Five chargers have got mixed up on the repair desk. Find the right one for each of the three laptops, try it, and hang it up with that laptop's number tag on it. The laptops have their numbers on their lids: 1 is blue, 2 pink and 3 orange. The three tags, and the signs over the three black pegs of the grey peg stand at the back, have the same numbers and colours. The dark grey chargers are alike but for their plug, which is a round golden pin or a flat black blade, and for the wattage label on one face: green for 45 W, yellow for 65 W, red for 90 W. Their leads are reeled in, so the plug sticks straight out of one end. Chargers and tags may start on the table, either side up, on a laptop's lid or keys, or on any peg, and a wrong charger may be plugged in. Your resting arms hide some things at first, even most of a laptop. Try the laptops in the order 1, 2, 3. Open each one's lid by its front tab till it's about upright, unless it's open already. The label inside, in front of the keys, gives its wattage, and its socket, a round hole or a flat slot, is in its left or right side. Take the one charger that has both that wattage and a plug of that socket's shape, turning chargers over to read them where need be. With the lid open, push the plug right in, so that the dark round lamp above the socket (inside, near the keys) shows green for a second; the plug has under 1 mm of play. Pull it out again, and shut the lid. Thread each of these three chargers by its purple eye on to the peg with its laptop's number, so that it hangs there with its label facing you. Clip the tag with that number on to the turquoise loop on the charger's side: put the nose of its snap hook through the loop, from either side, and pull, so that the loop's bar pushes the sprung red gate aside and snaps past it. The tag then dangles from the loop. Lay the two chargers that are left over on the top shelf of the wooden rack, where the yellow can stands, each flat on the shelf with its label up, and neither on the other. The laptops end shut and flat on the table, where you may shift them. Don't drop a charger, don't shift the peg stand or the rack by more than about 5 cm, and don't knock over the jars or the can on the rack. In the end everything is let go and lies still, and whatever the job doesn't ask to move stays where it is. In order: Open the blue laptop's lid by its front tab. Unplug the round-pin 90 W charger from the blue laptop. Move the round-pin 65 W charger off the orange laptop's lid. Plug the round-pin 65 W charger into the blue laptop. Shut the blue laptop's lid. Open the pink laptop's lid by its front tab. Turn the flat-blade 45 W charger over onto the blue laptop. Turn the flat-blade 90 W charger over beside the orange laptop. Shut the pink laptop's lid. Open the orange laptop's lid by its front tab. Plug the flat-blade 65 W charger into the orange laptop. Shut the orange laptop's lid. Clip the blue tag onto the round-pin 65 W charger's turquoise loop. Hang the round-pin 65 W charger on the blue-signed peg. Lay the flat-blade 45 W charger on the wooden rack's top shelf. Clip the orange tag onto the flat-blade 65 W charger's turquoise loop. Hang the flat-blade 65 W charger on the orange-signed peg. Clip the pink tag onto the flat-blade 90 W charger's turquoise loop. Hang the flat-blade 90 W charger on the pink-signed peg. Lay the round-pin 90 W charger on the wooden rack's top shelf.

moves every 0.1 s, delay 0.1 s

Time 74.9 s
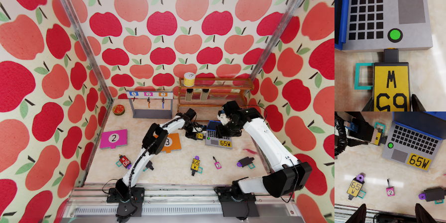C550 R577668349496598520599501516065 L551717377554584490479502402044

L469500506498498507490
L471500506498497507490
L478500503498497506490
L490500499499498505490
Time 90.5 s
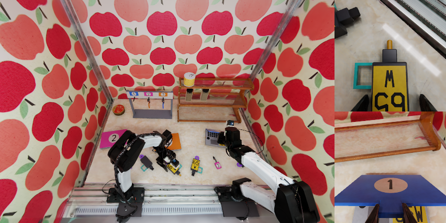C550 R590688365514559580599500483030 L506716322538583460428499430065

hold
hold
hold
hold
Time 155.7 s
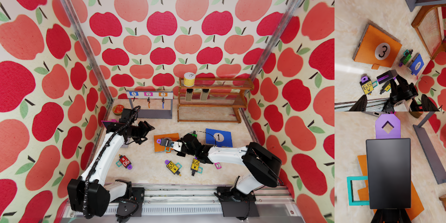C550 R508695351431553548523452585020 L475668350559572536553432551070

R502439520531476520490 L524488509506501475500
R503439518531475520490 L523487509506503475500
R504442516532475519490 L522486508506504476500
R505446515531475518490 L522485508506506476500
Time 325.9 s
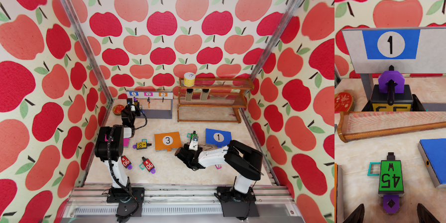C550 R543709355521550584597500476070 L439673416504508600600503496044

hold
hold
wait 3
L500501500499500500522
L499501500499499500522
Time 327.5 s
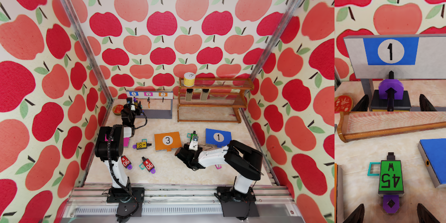C550 R543709355521550584597500476070 L439671416504506600600503496065

L500505499
L500502499
hold
hold
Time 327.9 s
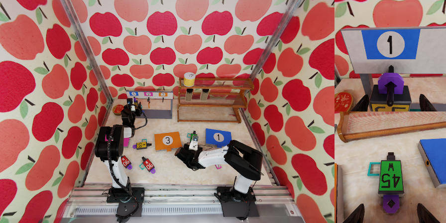C550 R543709355521550584597500476070 L439673416504508600600503496065

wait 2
R503504509
R505508517
R504508516
R503509518
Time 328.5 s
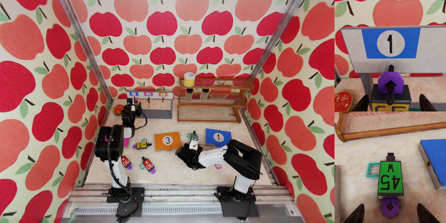C550 R544710357521550584597499476070 L439673416504508600600503496065

R500507517
R499508518
R501507517
R499505515
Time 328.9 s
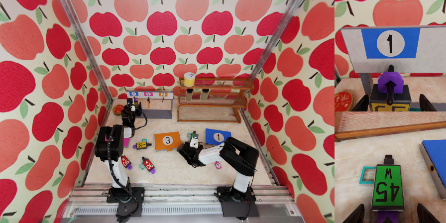C550 R546714362522550584597498476070 L439673416504508600600503496065

R498503512
R498503511
R499503511
R500504512
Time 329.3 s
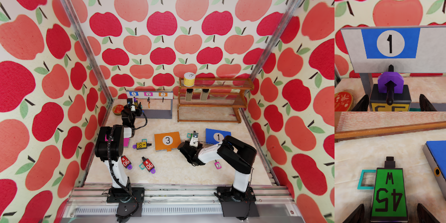C550 R546715364521550584597498477070 L439673416504508600600503496065

R500503511
R499501509
R498499506
R498499505
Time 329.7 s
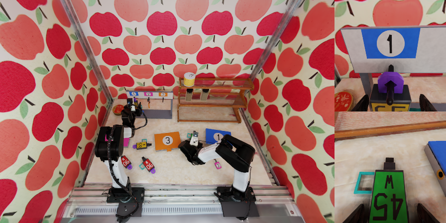C550 R546716366521550584597498477070 L439673416504508600600503496065

R498499505
R499499505
R499500504
R499500503
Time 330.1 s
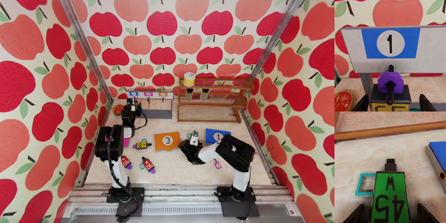C550 R546716367521550584597499477070 L439673416504508600600503496065

R498500501
R499499501
hold
hold
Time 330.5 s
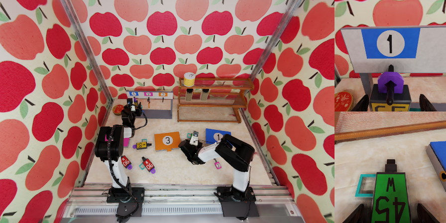C550 R546716367520550584597500477070 L439673416504508600600503496065

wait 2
R499499501500501500460
R499499501500501500460
R499499501500501500460
R501499500500501500460
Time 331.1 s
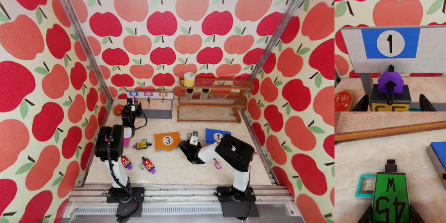C550 R546716367520550584597500477044 L439673416504508600600503496065

R501500500500501500460
R501500500500500500460
hold
hold
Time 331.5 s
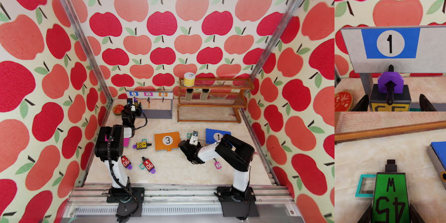C550 R546716367521550584597500476044 L439673416504508600600503496065

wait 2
R501490500 L498496494
R501481500 L496493487
R505467501 L498490479
R507454505 L502487474
R506453507502499502490 L503490477
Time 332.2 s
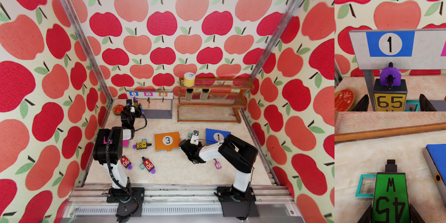C550 R547712367521551583597498476044 L439671411504508600600503496065

R513457510502498501490 L511498482500500500469
R520463510501496499490 L520507486499500500469
R526464512500495498490 L527514487499500499484
R518474507500495498490 L518510491
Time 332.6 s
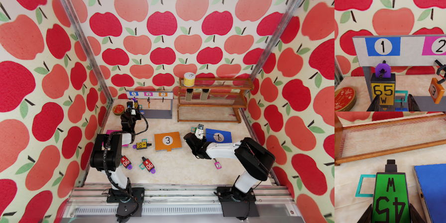C550 R553700371521550584597501475044 L444670405505507600600503494035

R516476506500494498490 L519506493502498499500
R517477506499493498490 L524507494504497499500
R522472508500493499490 L532514493503497499500
R519472509501495500490 L527517496
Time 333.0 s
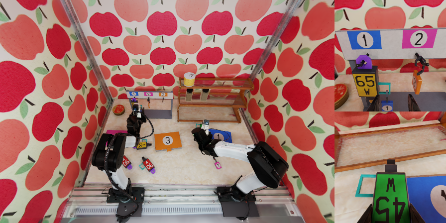C550 R560693374520551584597499477044 L453671402506505600600503494035

R516471509501493500490 L517518498500497500500
R517472509500492499490 L511516499501496500500
R520465512501492500490 L512516498501496500500
R513467511503493501490 L511516498
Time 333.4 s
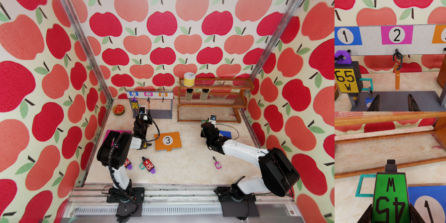C550 R572686377520553583598497479044 L462674400506502600600503494035

R509463513504492501490 L505513500
R511461514504492501490 L498510502
R517455517505492502490 L496511502
R512459514506493502490 L497512502497499501500
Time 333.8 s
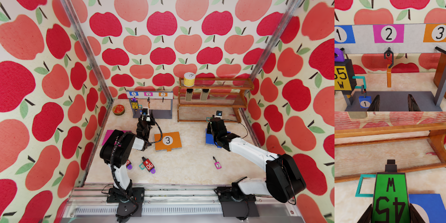C550 R578681380518554582598497481044 L465674399505500600600502495035

R510458514506492502490 L498513502497499501500
R511459513505491501490 L498512502497499501500
R517454516505491501490 L498509502
R512457513506493501490 L499503501
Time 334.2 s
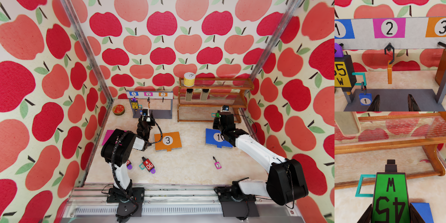C550 R585673383516554582598497483044 L465677400505502600600503495035

R509456513507491501490
R510456513506490501490
R517451515506491501490
R512457513507493501490
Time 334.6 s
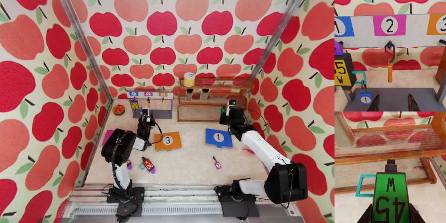C550 R595663387513554583599498485044 L464678400504503600600503496035

R509460514506491500490
R511466514504490500490
R517461517504490500490
R512463514505492500490
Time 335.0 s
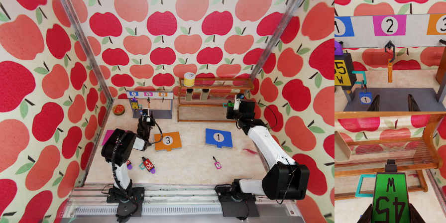C550 R603655391511554584599499487044 L464678400504503600600503496035

R509462514506491499490
R509462514505490499490
R515458517505490500490
R521456520505492499490
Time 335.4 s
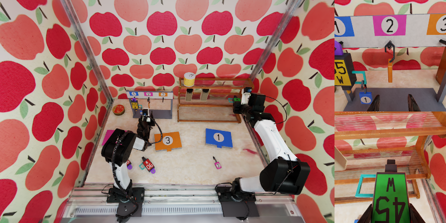C550 R609649394509553584599499490044 L464678400504503600600503496035

R519456523506491499490
R509466519505490499490
R505472522504491500490
R504476526504491500490
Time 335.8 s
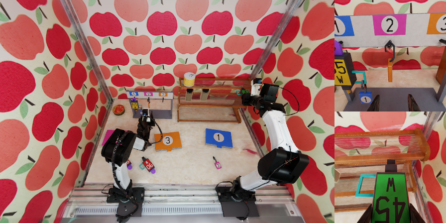C550 R618640401508552585600499492044 L464678400504503600600503496035

R500478535505492500490
R497483539505493499490
R492488541505493499490
R491490542505494499490
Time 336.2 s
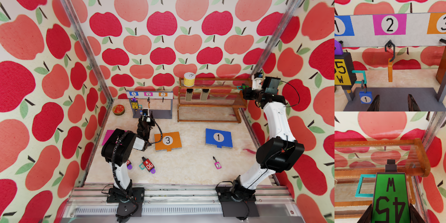C550 R622638411505554584600500494044 L464678400504503600600503496035

R489490541506494499490
R488488538506495499490
R489485527507496499490
R491484523507497499490
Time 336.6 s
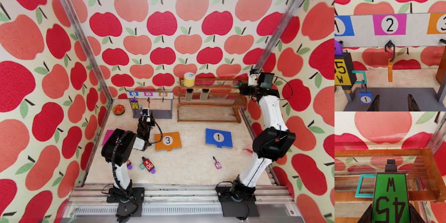C550 R621642424503554584600500497044 L464678400504503600600503496035

R491485520507497499490
R492485521507497499490
R491488520506497499490
R491487517506497499490
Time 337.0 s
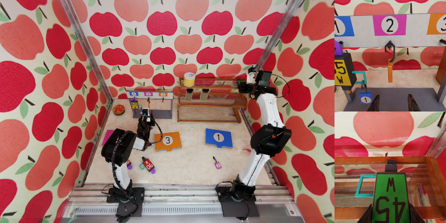C550 R621642428503554584600499497044 L464678400504503600600503496035

R491487516506497499490
R490489515505497500490
R491488512505498500490
R490490512505498500490
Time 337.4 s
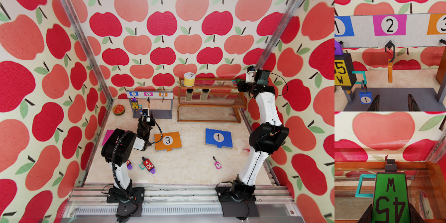C550 R621642431502553585600499498044 L464678400504503600600503496035

R490491512505498500490
R490491512505497500490
R491491510504497500490
R491491508504497500490
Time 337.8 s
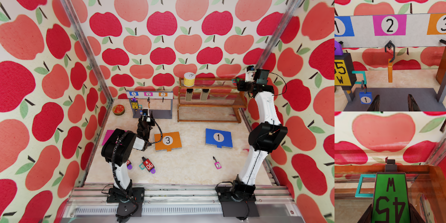C550 R621642433503552585600499498044 L464678400504503600600503496035

R491491507504497500490
R491491506504498500490
R491491506504498500490
R491491506504498500490
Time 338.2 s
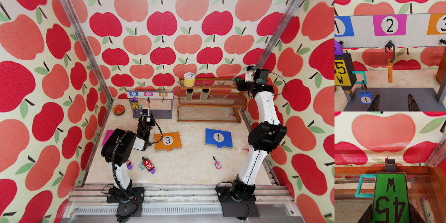C550 R621642434502552585600499498044 L464678400504503600600503496035

R493491505504498500490
R497491504504499500490
R500491502503499499490
R501492502503499500490
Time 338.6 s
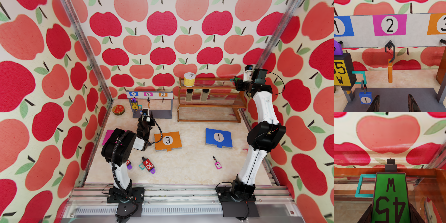C550 R619641435501551586600499499044 L464678400504503600600503496035

R500494501
R500497500
hold
hold
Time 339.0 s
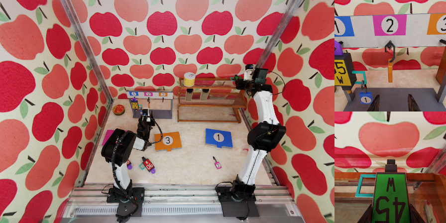C550 R619640435501549587600499500044 L464678400504503600600503496035

hold
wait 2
R502503499
R504506498499501500490
R503506498
